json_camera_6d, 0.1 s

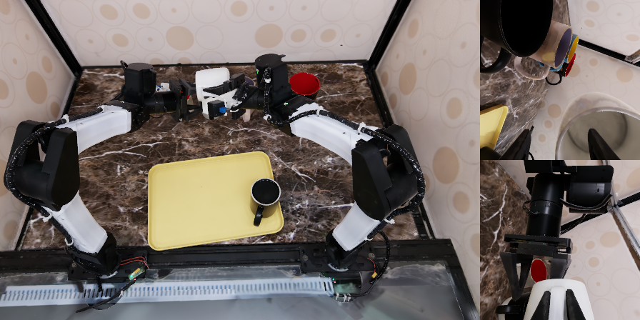R -80 -168 753, -91 -16 38, -4 -88 -48, 15. L -107 -175 843, 85 -19 49, 15 -81 -56, 53. Camera 821, -1 -51 -86
{"right": {"position": [-0.080, -0.168, 0.753], "rotation": [-0.410, 0.451, -0.793, -0.040, -0.877, -0.479], "gripper": 0.015}, "left": {"position": [-0.107, -0.175, 0.843], "rotation": [-0.508, -0.552, 0.661, 0.148, -0.812, -0.565], "gripper": 0.053}}

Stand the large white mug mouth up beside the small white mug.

{"right": {"position": [-0.081, -0.166, 0.752], "rotation": [-0.405, 0.454, -0.793, -0.045, -0.877, -0.479], "gripper": 0.000}, "left": {"position": [-0.107, -0.175, 0.843], "rotation": [-0.501, -0.557, 0.663, 0.151, -0.810, -0.566], "gripper": 0.014}}
